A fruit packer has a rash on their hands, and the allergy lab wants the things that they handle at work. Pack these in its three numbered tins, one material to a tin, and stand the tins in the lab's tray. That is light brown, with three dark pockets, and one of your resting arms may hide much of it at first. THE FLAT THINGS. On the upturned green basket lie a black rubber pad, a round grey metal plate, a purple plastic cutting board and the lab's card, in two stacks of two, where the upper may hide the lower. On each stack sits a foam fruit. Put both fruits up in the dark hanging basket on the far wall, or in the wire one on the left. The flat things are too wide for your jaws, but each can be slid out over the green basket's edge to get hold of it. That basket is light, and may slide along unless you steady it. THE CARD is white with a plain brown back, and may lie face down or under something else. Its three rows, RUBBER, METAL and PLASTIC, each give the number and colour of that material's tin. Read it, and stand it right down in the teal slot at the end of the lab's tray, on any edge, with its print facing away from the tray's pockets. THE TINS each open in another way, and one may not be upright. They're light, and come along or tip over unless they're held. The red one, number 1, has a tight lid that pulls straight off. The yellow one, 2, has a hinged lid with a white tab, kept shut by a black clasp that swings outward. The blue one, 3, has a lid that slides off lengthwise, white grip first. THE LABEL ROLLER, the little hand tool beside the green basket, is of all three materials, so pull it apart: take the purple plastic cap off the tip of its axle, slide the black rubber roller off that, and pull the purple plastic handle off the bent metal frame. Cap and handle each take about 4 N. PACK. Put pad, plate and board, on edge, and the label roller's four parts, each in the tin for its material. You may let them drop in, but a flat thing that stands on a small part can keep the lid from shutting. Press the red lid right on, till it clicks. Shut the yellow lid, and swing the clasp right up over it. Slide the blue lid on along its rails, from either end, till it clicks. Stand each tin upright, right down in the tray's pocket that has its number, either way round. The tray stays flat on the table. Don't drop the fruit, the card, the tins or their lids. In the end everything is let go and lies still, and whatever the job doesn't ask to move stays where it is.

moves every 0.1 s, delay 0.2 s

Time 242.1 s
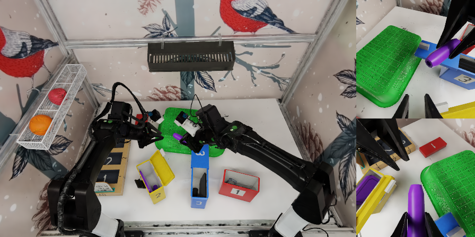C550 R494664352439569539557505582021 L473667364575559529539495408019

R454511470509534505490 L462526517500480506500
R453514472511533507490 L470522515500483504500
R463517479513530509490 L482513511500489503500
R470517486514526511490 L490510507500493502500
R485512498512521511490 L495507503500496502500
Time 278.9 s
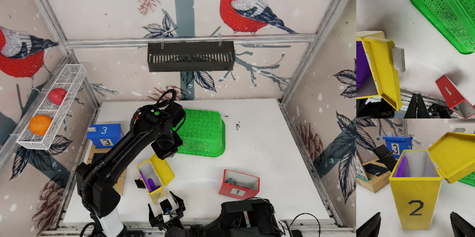C550 R475700312451515586587500549090 L489672344513599505586486550000

L502503500
hold
hold
hold
hold
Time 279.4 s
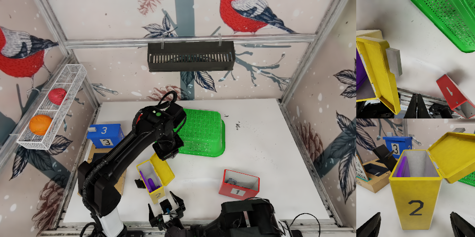C550 R475700312451515586587500549090 L489674344514599503586486549000

R496501508 L499506499498500502500
R491502515 L499512499496500504500
R487503519 L498518499493500506500
R482500522 L498522499492500507500
R483495513500498503500 L496521498492500507500
R486492505500497504500 L496517497493500506500
R489492499500497503500 L495509496495500505500
R490493499500497503500 L495504495496500504500
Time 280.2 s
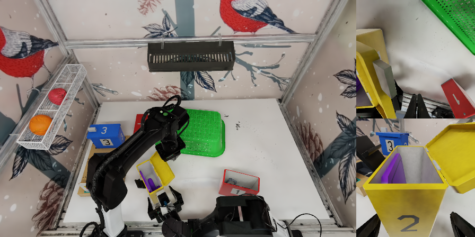C550 R474703319454517587588498547090 L490682345508600495587496549000

R491493499500498503500 L495501496498500503500
R491493499500498503500 L495499496
R493494499500498503500 L496499497
R495496499 L495499497
R498499500 L496499498
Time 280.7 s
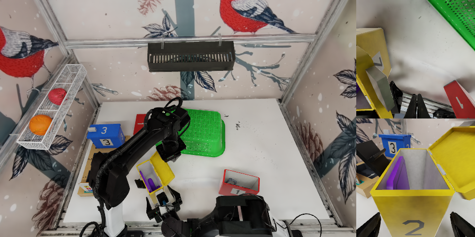C550 R472702319452515586587500549090 L490684344506600493587498549000

L497499498
L498499499
hold
hold
hold
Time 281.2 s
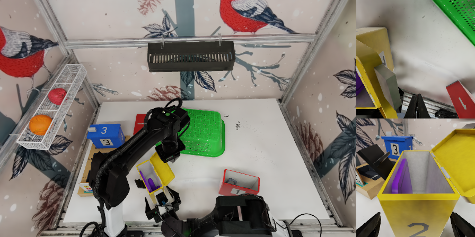C550 R471701319451515586587501550090 L489684343504600492587500549000

hold
R500500501500501500460
R500500501500501500460
R501500500500501500460
R500500500499500499460
